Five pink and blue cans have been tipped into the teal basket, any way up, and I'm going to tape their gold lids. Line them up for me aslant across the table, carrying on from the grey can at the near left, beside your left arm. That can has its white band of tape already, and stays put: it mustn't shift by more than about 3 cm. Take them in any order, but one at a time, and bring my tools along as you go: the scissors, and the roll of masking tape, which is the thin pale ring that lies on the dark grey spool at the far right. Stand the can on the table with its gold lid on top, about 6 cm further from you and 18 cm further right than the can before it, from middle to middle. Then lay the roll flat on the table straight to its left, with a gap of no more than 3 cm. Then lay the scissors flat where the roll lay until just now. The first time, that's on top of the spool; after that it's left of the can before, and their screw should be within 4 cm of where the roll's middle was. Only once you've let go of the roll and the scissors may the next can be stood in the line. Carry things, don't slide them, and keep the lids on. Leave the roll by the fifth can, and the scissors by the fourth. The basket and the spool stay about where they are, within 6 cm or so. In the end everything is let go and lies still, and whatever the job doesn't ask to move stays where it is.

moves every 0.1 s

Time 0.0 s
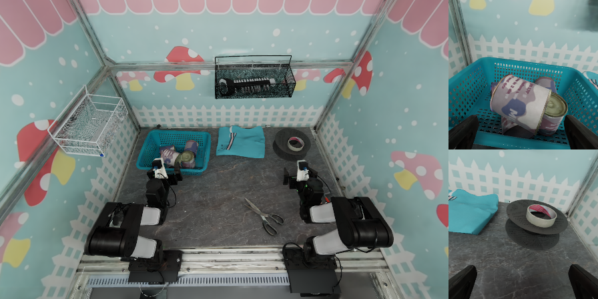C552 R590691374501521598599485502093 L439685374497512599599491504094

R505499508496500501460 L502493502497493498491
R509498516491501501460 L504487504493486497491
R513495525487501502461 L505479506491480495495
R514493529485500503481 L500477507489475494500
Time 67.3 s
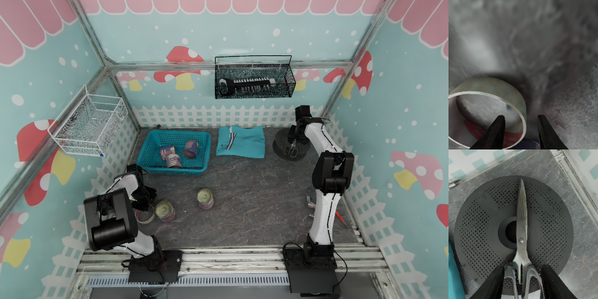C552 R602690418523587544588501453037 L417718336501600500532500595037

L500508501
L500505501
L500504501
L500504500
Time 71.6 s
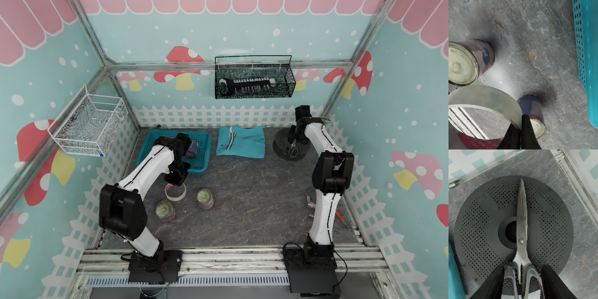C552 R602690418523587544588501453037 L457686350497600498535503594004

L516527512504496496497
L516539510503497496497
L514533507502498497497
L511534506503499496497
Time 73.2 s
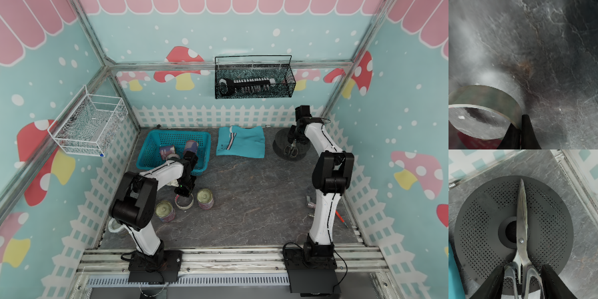C552 R602690418523587544588501453037 L460716352499600502532498595004

L503512498
L503509498
L503507498
L503505498
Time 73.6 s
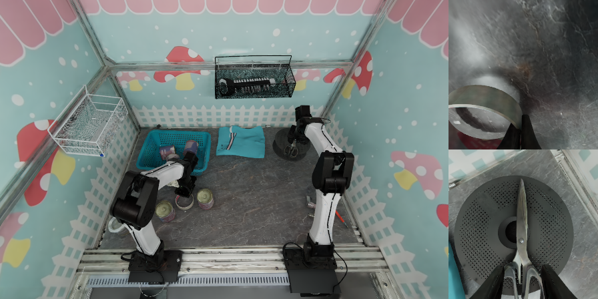C552 R602690418523587544588501453037 L460717352499600503532498595004

L503505497
L502505497
L502505496
L502504497
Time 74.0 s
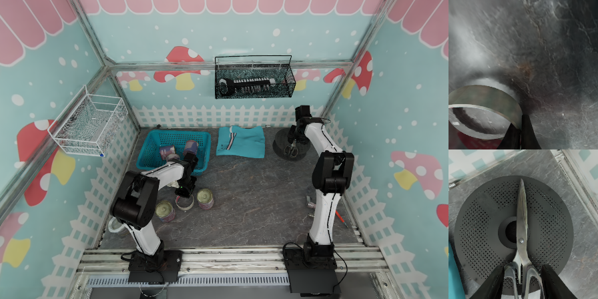C552 R602690418523587544588501453037 L461718352500600502532498595004

L502502498
hold
hold
hold
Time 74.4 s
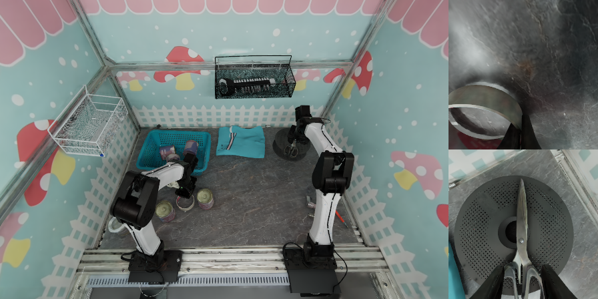C552 R602690418523587544588501453037 L461719351501600502532498595004

hold
hold
R500507502 L499500500500500500527
R500513504 L499500500500500500527
R500519506500501500500 L500500500500500500520
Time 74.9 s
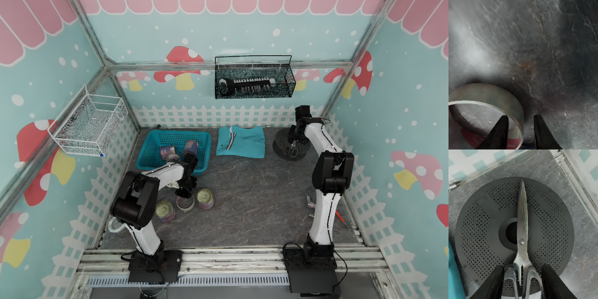C552 R602690419523586545588501453037 L461719351501600502532498595029

R501523507
R503527508 L500489500
R504528508 L499479500
R504523506 L499478500
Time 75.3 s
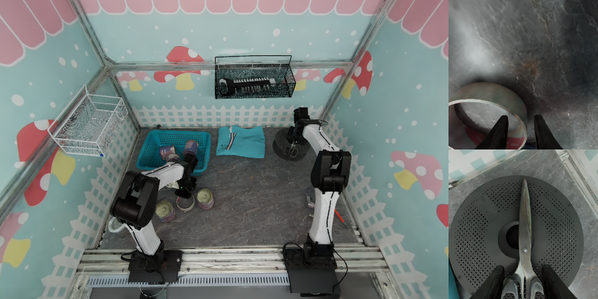C552 R602695421523586545588501453037 L461718350501600500532499595030

R505521506 L501471502
R505519505 L501470502
R506518506 L501471501
R505517505 L500476501
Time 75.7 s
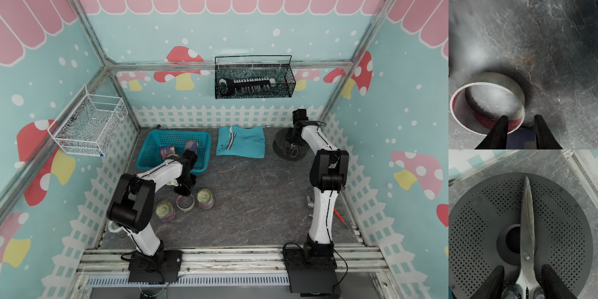C552 R602698422523586545588501453037 L461712351501600501532499595030

R505516504 L500479501
R505514504 L500480501
R505513504 L501479502
R506513504 L501478502
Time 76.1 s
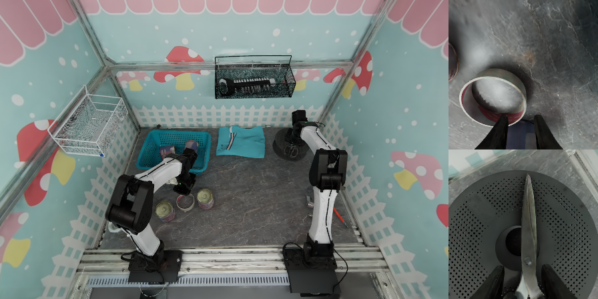C552 R602700423523586545588501453037 L461709351500600500532500595030

R506513504 L500479502
R506513504 L500480502
R506510504 L501483502
R506508504 L501486502
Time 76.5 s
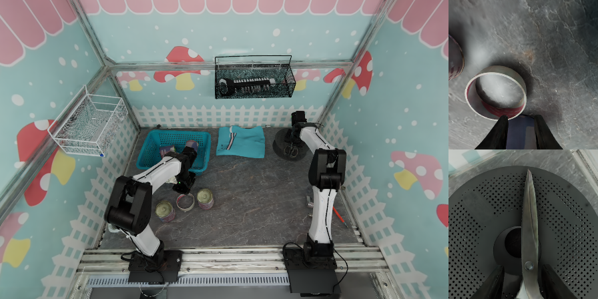C552 R602702423523587545588501453037 L461707350500600500532500595030

R506506503 L501488502
R506505504 L501488503
R506505503 L501488503503500499500
R506505503 L501488504503500499500
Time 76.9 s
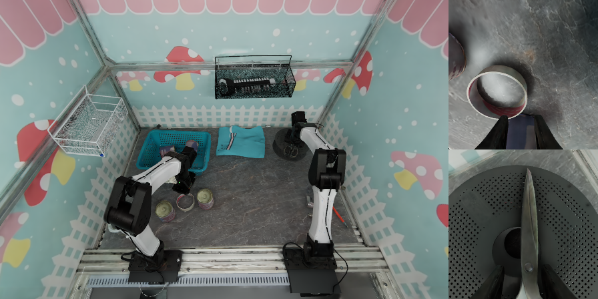C552 R602703424523587544588501453037 L461706350501600500532500595030

R505504503 L501489504503500499500
R503502503 L501493503
hold
hold
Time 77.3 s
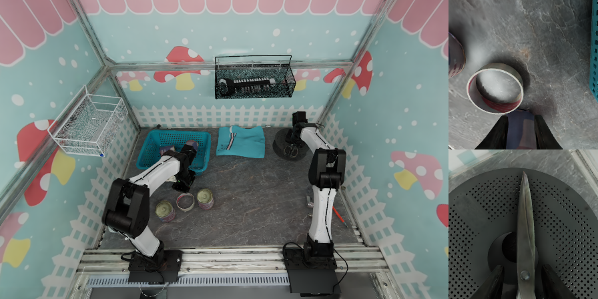C552 R604703424523586545588501452037 L461704351501600502532497595030

hold
hold
hold
R500500499500500500462
R500500499500500500462
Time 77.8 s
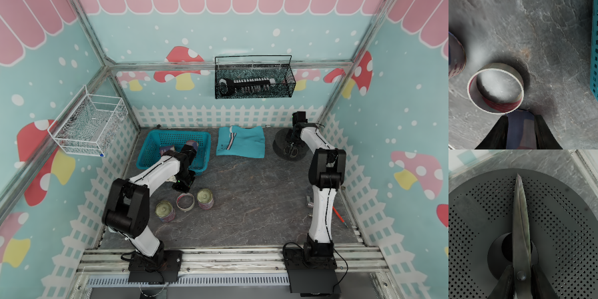C552 R604703425523586545588501452016 L461704351501600502532497595030

R499501499500500500484
R499501499500500500484
R499501499500500500484
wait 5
R500501498
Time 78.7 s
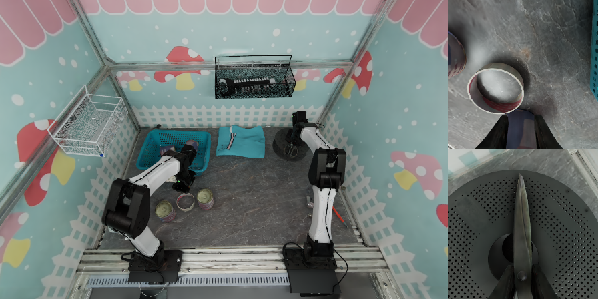C552 R604703425523586545588501452016 L461704351501600502532497595030

R500501498
R500501498
R500501498
R500501498
R500501498
R500501498
R500501498
R500501498
R500488498 L502496499504501497512
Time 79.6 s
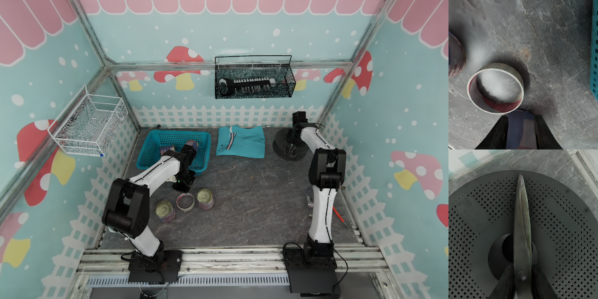C552 R604703425523586546588501453016 L461703351501600503532497595033

R500475498 L505491497509502494512
R498461497503500504490 L506488495511502492507
R496446499508500508490 L507488493512503492500
R495440502512500509490 L507491496510503493500
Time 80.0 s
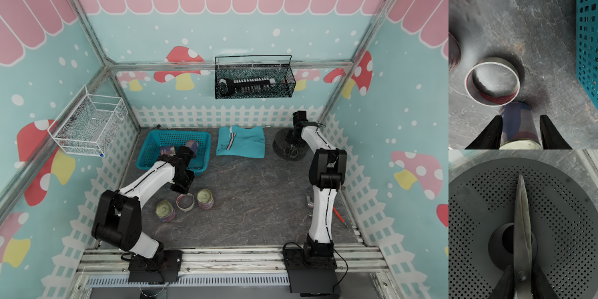C552 R602702422519589542588503453016 L462699350508599514532484594042

R488431498516500512490 L507494496509504493500
R481429493519500515490 L507494496509504493500
R478439492518500514490 L507494497509504493500
R472446492519500516490 L507493497510504493500
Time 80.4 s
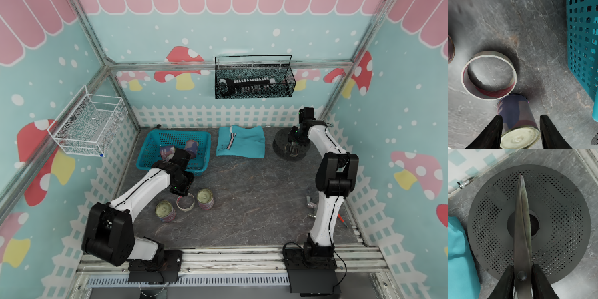C552 R598690416509587549587517453016 L464696349515596522532474591042

R468451494520499517490 L508493497510504492500
R468456494518499516490 L508494497509504493500
R463453495519498517490 L508493498510504493500
R459451496521497518490 L509492498511504492500
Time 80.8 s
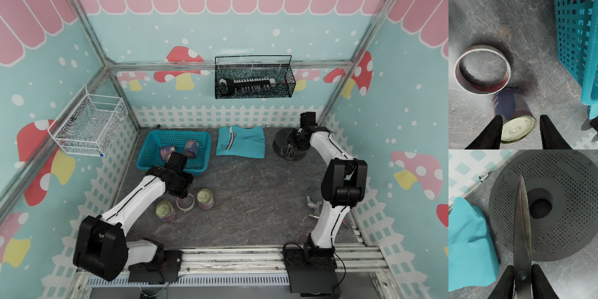C552 R590687409497584555583533455016 L465694348521593531532464588042

R463453495520497517490 L508494498510504493500
R461454494519497518490 L509492498511504493500
R460454494520496520490 L509491499512505492500
R462456494518496519490 L509493499511505493500
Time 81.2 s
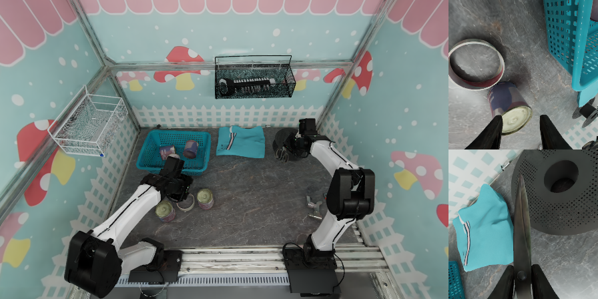C552 R580684402482578561577549459016 L466691347528588539531453583042

R460456492517495520490 L509491499511505493500
R458455493517495520490 L509491501512504492500
R461457493517495519490 L509492500511504493500
R459457490516494520490 L509491500512504492500
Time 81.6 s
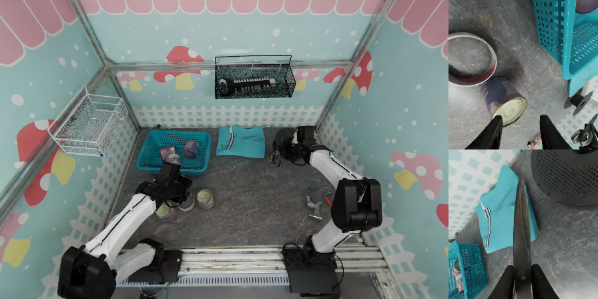C552 R570682395468570563569563464016 L468688346534582547530444577042

R458456490516493521490 L510489500512504492500
R461457491515493520490 L509490500512504492500
R459457489514492521490 L510489500512504492500
R458457488513492521490 L510489501512504492500
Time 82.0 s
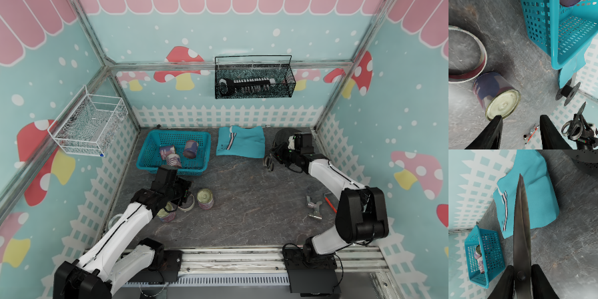C552 R560680388454562564558575469016 L469685344540575553527435571042

R460458488513492520490 L510489501512504492500
R458458487512491520490 L510488501512504492500
R458457485512490521490 L511487501513504491500
R461458487512490520490 L511488501512504491500
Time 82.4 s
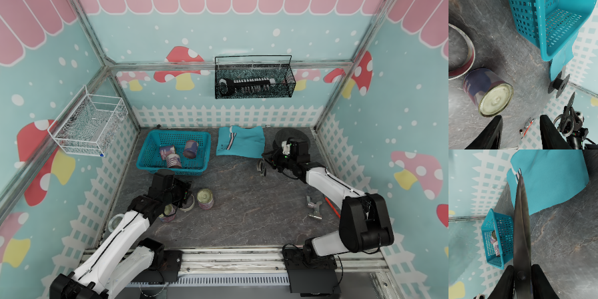C552 R549679381440553560548584473016 L471683344546566559525427563042

R460459484511489521490 L511487500513504491500
R459458483510489521490 L511486501513504491500
R461459484510489520490 L510486501512504491500
R459458482510488520490 L510485501513503491500
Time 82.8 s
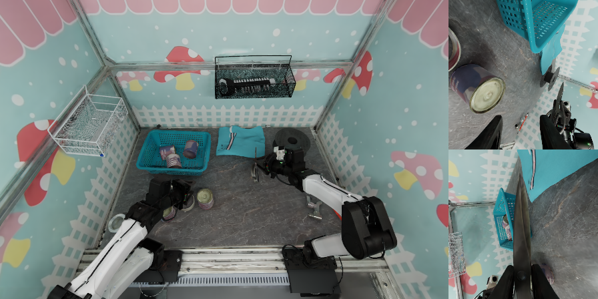C552 R539678373428544554536590475016 L472680343551558564522419555042

R459458481510488521490 L510484501513503490500
R461459482509488520490 L510485500513503491500
R461459481509487520490 L510484501513504490500
R460458480508487520490 L511482501514504490500
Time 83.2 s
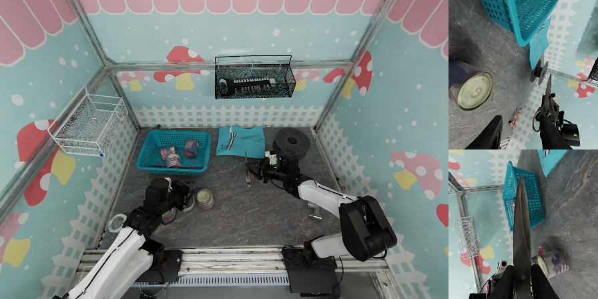C552 R528677366417533545525594477016 L474677342556547568517413546042

R462462481508487519490 L510484501513504491500
R461466479506486518490 L510483500514504490500
R461469479505485518490 L511481500514504490500
R463471480504486517490 L510481499514504490500
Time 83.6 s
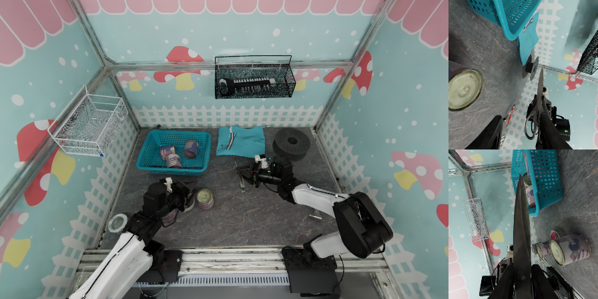C552 R517675358409523533515596477016 L475674341561537571512408538042

R462471477504485517490 L511479499514504490500
R463470477504485517490 L511478500515503490500
R464470478504485516490 L511479499514503490500
R475471485505490513490 L508482500512502492500
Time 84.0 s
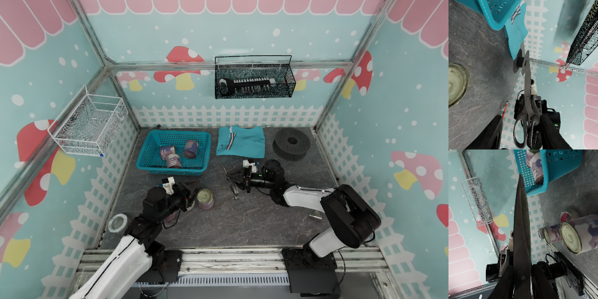C552 R507675351403515520509596474016 L478671340565526571507405529042

R479471488506491512490 L507483504510501494500
R481470490506492511490 L509484506508501495500
R480473489506492511490 L510487507507500496500
R481475490505493510490 L509487507506500496500
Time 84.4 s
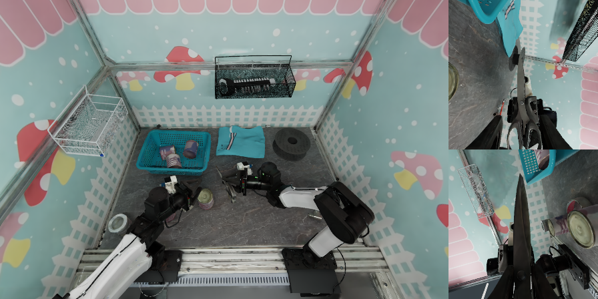C552 R502674347401510513506596472016 L481670341567523571505404527042

R483473492506494510490 L507485507507499496500
R485472494507495509490 L505484506507499496500
R486473495507495509490 L506483506507499496500
R486473496507495509490 L505483506507499496500
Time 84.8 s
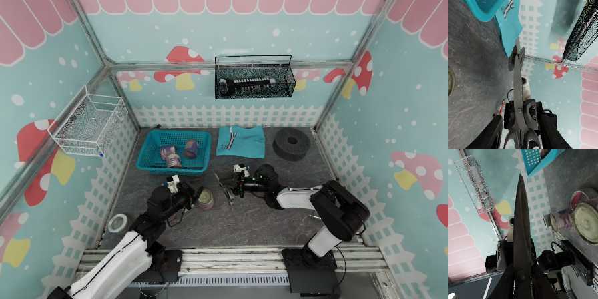C552 R499674344401508510505596471016 L482671342567523571505404526042

R486474497507495508490 L506482506507499496500
R487472497507495508490 L505481505507500495500
R489471499508496508490 L504480504507500495500
R490470501508497508490 L502480504507500495500
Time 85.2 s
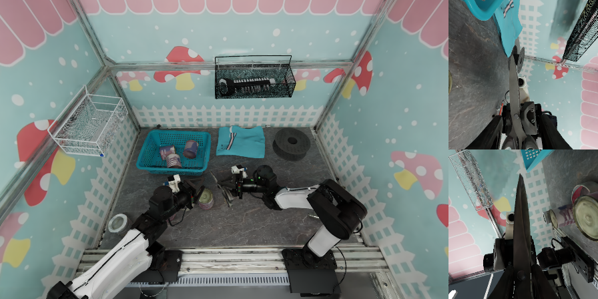C552 R498674343401507507505595470016 L483671342567523571505404526042

R491471503508498508490 L502481503507500496500
R492472503508498508490 L502482503507500496500
R492472503509498508490 L502482503506500496500
R492472503509498507490 L502484503506500496500
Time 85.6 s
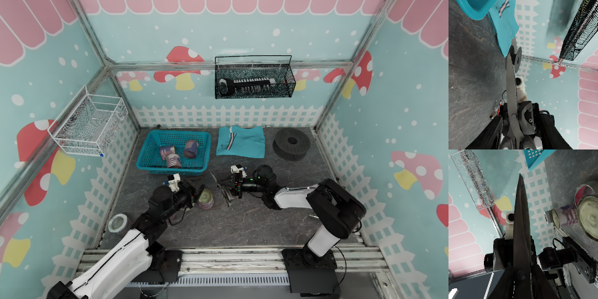C552 R497672343400505506503596471016 L484668343567519572503403523042

R493475502508499506490 L501488502504500497500
R496484500505499504490 L501493501503500499500
R499493499502500502490 L500497500
R501497500
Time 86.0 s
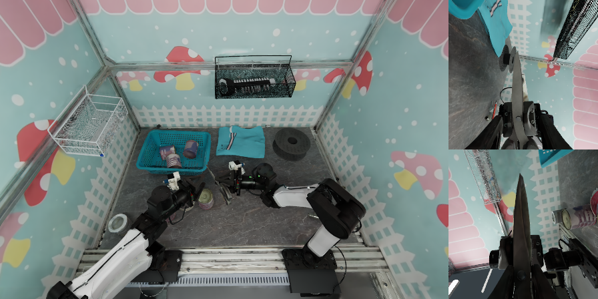C552 R496668343400500505499597477016 L484666343567516572501402520042

hold
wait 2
L502502502
L505503505
L507504508
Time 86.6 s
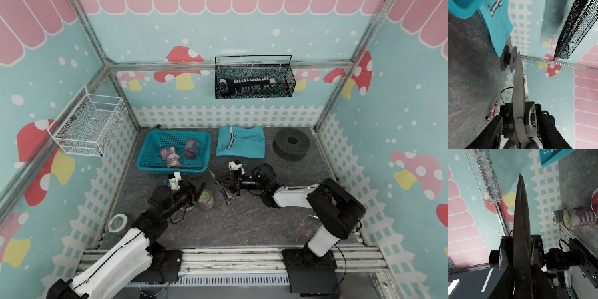C552 R496667343400500505499597476016 L485667344567517572502402521042

L507503509
L507500509
L507497509
L508496509
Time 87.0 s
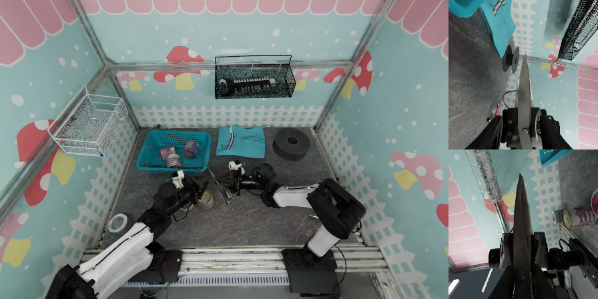C552 R496667343400500505499597477016 L487669347567518572503403522042

L507496509
L507497509
L507498509
R500502500 L507497509
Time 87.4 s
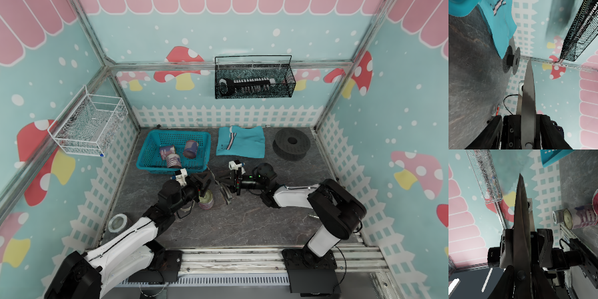C552 R496667343400500505498597477016 L490670349567519571504403523042

R500502500 L507497509
L507497509
L507498508
L505498507
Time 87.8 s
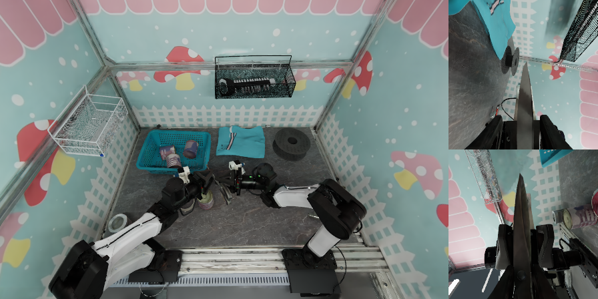C552 R496667343400500505499597476016 L492670352567518572503402522042

L505499506
L505499507
L505500506
L503500504
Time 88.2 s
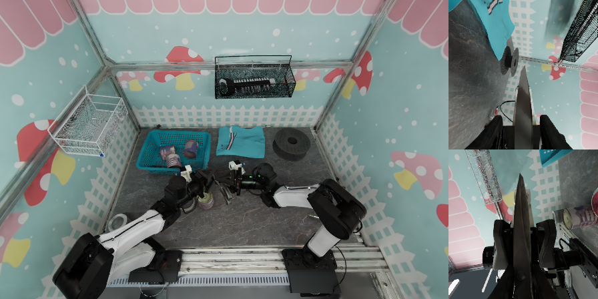C552 R496667343400500505499597476016 L494670354567518572503402521042

L501499502
hold
hold
hold
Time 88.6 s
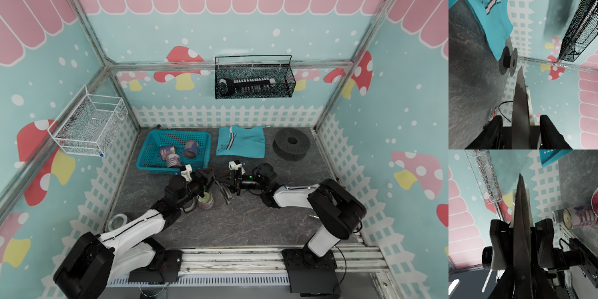C552 R496667343400500505499597476016 L494670354567517572503402521042

hold
hold
L500501500499500499460
L500501500499500500460
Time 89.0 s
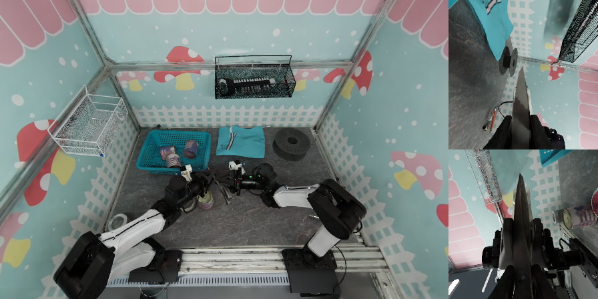C552 R496667343400500505499597476016 L494670354567517572502402521019

L500501500499500500480
L500501500499500500484
L500501500499500500484
L500501500499500500484
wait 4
R500501500501500500526
R500501500501500500526
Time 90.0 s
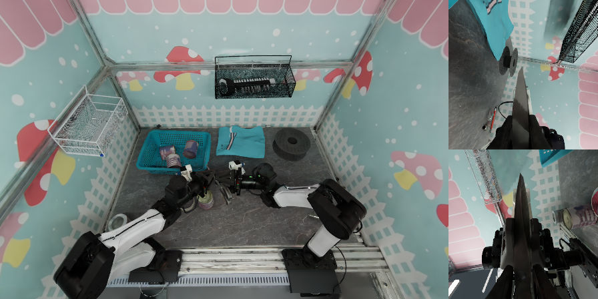C552 R496667343400500505499597476029 L494670354567518572502402522017

R500501500501500500522
L500498500
L500496500
L500496500
L500496500
L500496500
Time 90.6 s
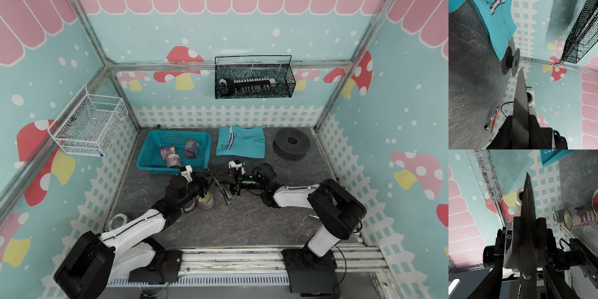C552 R496667343400500505498597477040 L494671354567519572503403523017

L500496500
R511502499500500499500 L500496500
R522502499501500498500 L500496500
R533501498505499493500 L500496500
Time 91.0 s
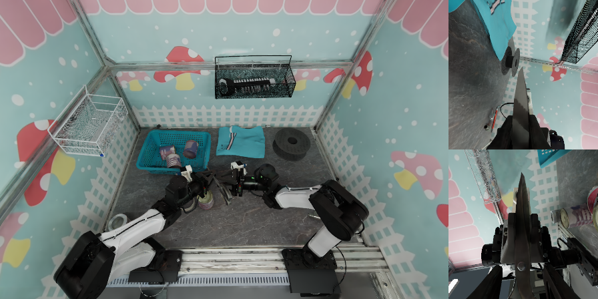C552 R499668343400501506500597478040 L494671354567519572503403523017

R539499499510498489500 L500497500
R538501497512496485500 L486500498500500504490
R536510495510495481500 L473505496498501509490
R531518495507495481500 L461510493496503515490
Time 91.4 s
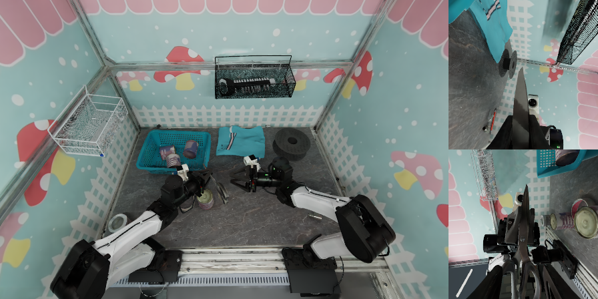C552 R512665344401511508510599493040 L488667354565517574503402520017

R527516496506495482500 L458520489493505520490
R523513495505495485500 L466528486490508521490
R523510496505495486500 L468533482488509521490
R524507496505496487500 L467534480487510522490
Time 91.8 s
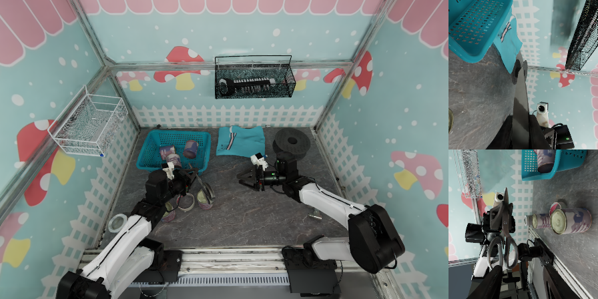C552 R519668345403525509525597502040 L474669354560530574519405523017

R524505496505496487500 L467532480487510521490
R527503495507496487500 L466528479488511521490
R529502495508495486500 L466528477488512520490
R529503495507496486500 L469528476488511518490
